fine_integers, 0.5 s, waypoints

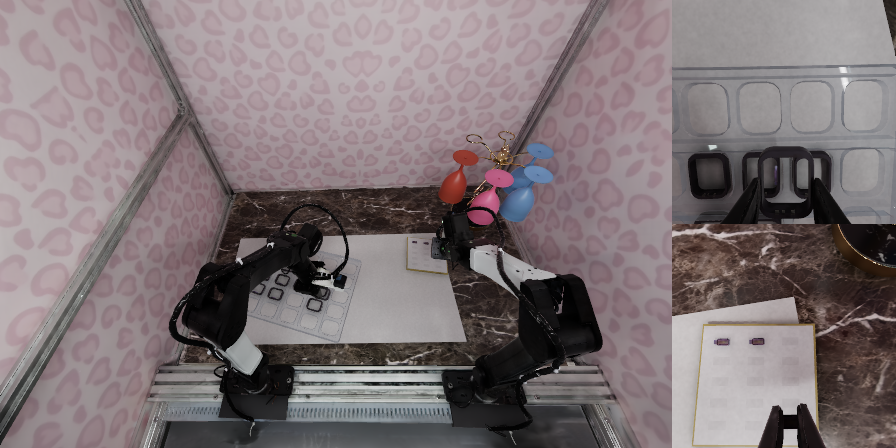R 391 -256 85, 56 -6 -82, -11 -99 0, 12. L 241 140 71, -12 -31 -94, -96 28 3, 37. Camera -117 36 887, 60 6 -79, 4 -100 -5
39126,-25622,8525,29668,-1620,9233,1225,24147,13980,7056,17179,-22699,2544,3676

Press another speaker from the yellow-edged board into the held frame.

35248,-24031,10920,31130,-1994,5527,0,26048,4974,7296,17893,-22284,3122,0
